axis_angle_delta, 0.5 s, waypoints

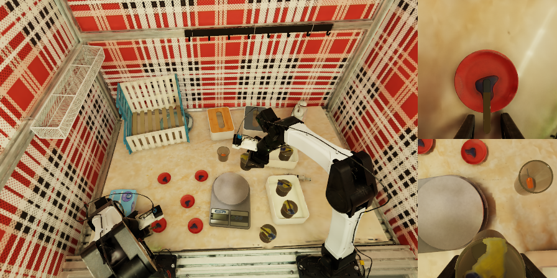R 356 -62 133, 4 46 -89, 98 -19 -6, 53. L 120 324 15, 19 -36 -92, -87 -50 2, 25. Camera -128 67 885, 62 3 -79, 1 -100 -3

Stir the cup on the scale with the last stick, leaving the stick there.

right position: -6.7 7.2 -3.4; rotation: 0.18 -0.85 -0.50 4.9; gripper: 4.8
left position: 0.0 -0.1 0.8; rotation: -0.04 -1.00 -0.08 0.5; gripper: 0.0
